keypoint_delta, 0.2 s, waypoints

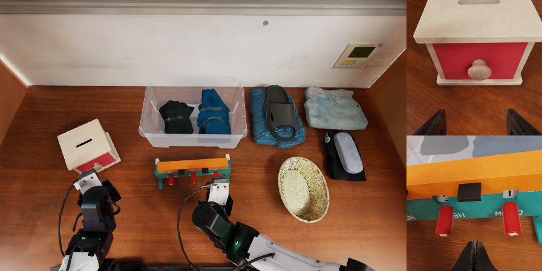R 25 710 188, -18 53 83, 98 16 11, 0. L -336 709 205, -46 48 75, 85 0 52, 46. Camera 820, 1 88 47, 100 -1 0

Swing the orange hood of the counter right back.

R494470504496510491495505496 L499500500497500497504500502
